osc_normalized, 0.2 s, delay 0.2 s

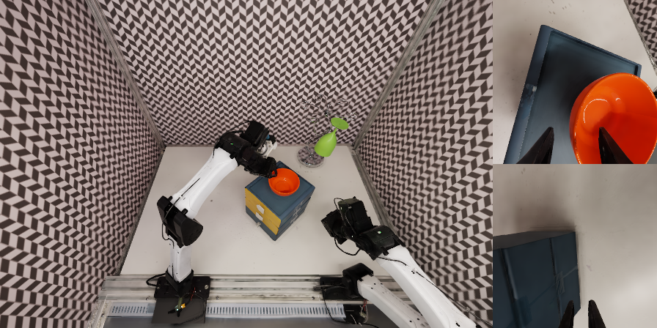R 200 -230 146, 54 21 -81, -65 -51 -56, 9. L 329 -20 289, 18 -54 -82, -52 -77 38, 39. Camera -113 55 889, 63 2 -78, 1 -100 -2

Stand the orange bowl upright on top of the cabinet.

[0.000, 0.000, 0.000, 0.000, 0.000, 0.000, 0.78, -0.118, 0.117, 0.007, 0.019, -0.118, -0.025, 0.14]
